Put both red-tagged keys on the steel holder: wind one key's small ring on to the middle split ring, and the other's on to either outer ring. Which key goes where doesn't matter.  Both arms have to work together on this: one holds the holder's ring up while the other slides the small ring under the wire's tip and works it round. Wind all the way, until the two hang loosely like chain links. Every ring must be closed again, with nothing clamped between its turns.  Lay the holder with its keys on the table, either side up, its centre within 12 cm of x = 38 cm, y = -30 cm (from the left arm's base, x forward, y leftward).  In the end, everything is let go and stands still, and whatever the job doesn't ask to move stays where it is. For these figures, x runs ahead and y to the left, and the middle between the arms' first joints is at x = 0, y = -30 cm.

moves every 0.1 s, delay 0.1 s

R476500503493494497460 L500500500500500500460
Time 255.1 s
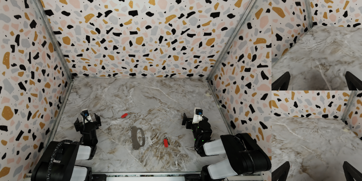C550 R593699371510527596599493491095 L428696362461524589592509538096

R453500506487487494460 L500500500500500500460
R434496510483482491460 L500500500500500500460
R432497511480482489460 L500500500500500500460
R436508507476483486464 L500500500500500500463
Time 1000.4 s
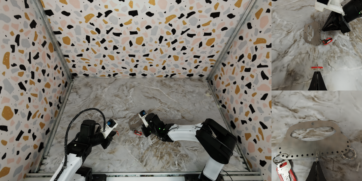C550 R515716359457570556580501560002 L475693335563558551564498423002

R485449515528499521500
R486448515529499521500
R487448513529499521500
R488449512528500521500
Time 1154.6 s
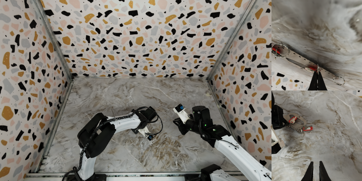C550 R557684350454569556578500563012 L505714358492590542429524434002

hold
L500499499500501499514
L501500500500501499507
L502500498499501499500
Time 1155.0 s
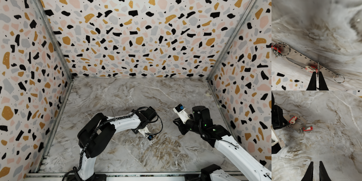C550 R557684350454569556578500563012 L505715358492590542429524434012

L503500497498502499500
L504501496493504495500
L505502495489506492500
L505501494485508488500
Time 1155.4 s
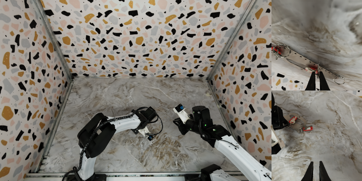C550 R557684350454569556578500563012 L506715357495592539428524434008

L503499495483509485500
L503496495481510483500
L504493493479511480500
L505493492478510479500
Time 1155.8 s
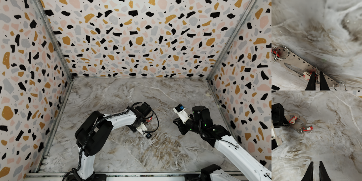C550 R557684350454569556578500563012 L504717358510597522429523433008

L507491492477509478500
L509489494477507477500
L510491494476506477500
L509497492475505477500
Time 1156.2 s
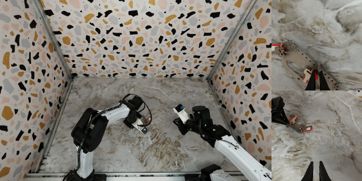C550 R557684350454569556578500563012 L504714359528596507433525430008

L507500490474505477500
L506499489475504476500
L507495491477504475500
L507494491479503475500
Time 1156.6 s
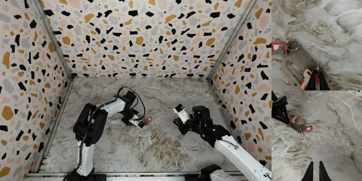C550 R557684350454569556578500563012 L504716360545589489437522425008

L508494492480503476500
L507494492481502477500
L507494493483502478500
L505494494485501481500
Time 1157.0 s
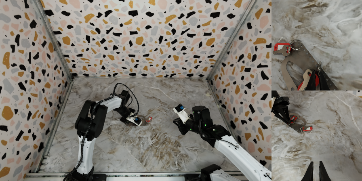C550 R557684350454569556578500563012 L504716360559577478442522422008

L503496495486501483500
L503497495489501488495
L502498495492500491495
L502498494494500494500
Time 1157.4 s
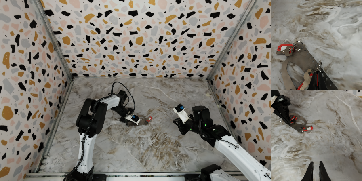C550 R557684350454569556578500563012 L504716361566570473444522420003

L501499494494501495500
L501499494494500495500
L501499494494500495500
L501499494494500495500
L501499494494500495500
L501499494494500495500
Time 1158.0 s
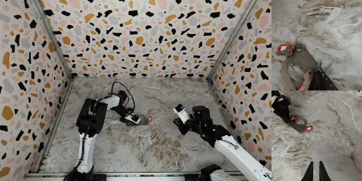C550 R557684350454569556578500563012 L504716361567569473444523420003

L501498495495500496500
L501498495496501498500
L501499496497501499500
L501500498
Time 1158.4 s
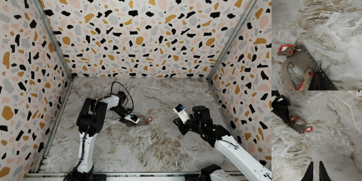C550 R557684350454569556578500563012 L505715359569565470445522419003

hold
hold
hold
hold
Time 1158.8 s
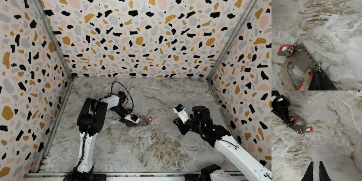C550 R557684350454569556578500563012 L505715359570565469445521419003

L498502502504499506500
L497503504507499511500
L495503505511499515500
L495501506514499519500
L494500507518499522500
L493500508521499523500
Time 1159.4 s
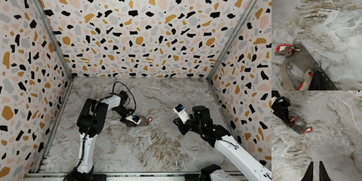C550 R557684350454569556578500563012 L505715359561574473442519421002

L492500510523499524500
L491500512525498525500
L491500513526497525500
L490500514528497525500
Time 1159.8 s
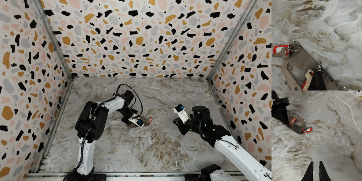C550 R557684350454569556578500563012 L506715358543589487435521427002

L489499514529496525500
L488499515529495525500
L487499515529493525500
L487498515529491524500
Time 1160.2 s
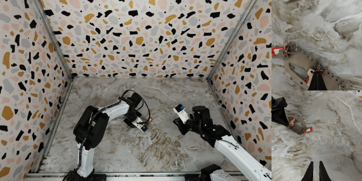C550 R557684350454569556578500563012 L507714357527596504429522433002

L486498515529489523500
L486499514528487522500
L486499513526487521500
L486499512525487519500
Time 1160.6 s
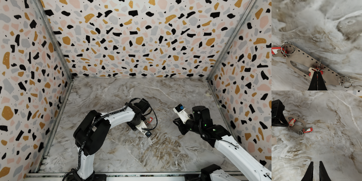C550 R557684350454569556578500563012 L507713357508596525427523436002

L488501508520490516500
L492503505517492513500
L492503506512493509500
L492503507509494506500
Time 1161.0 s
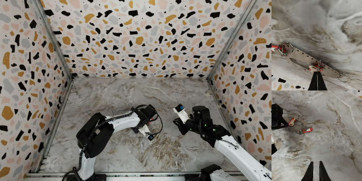C550 R557684350454569556578500563012 L507713357495592538427523436002

L492503507507495503500
L493503506506496502500
L493503506505496502500
L493503505505496502500
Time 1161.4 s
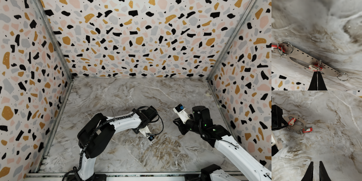C550 R557684350454569556578500563012 L507713357494591540427524435002

L495503503504497502500
L496503503503498501500
L496503501
L497503500
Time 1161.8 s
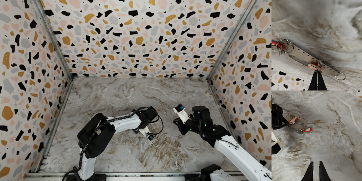C550 R557684350454569556578500563012 L506713359491589544428525435002

L498503498
L499503497
L499503497
L499503497
L501504497498500500507
L504504497498500500507
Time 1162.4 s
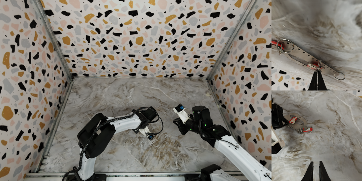C550 R557684350454569556578500563012 L505713359491589545429526435003

L505505496496502498506
L507499498495503495500
L509493499494504491500
L510491500492506488500
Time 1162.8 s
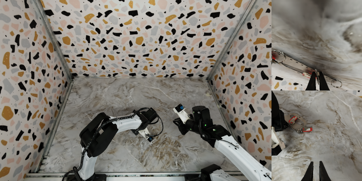C550 R557684350454569556578500563012 L506717356492592538428521434007

L508489501489508485500
L508487501487509483500
L508486500484510481500
L508485499483510480500
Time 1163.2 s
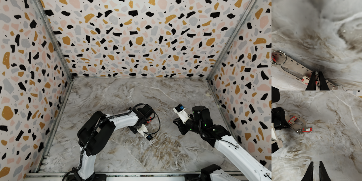C550 R557684350454569556578500563012 L505718357505597525429521433007

L508485498482509479500
L509484498482508479500
L511484500483506479500
L513484503485505479500
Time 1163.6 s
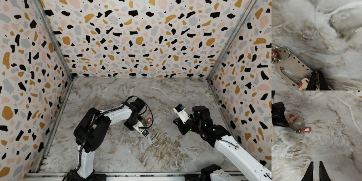C550 R557684350454569556578500563012 L504718356523597503431518430008

L513484504487504480500
L512485504488503481500
L510486505492502484500
L508487507495502487500
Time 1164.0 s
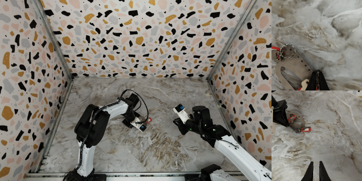C550 R557684350454569556578500563012 L504718357536593491435518426008

L507488507498502490500
L507488507500503492500
L507488507501503494500
L507488507502503495500
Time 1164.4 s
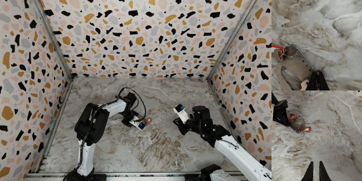C550 R557684350454569556578500563012 L504718357539591488436518425008

L507488507503502495500
L507488507503502495500
L507488507503502495500
L506488506503502495500
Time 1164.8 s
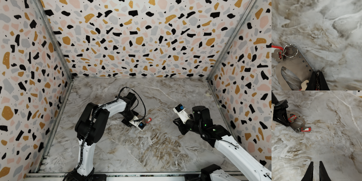C550 R557684350454569556578500563012 L504717357540591488436518426008

L505490505502502496500
L504493503501501497500
L503494502
L501496501
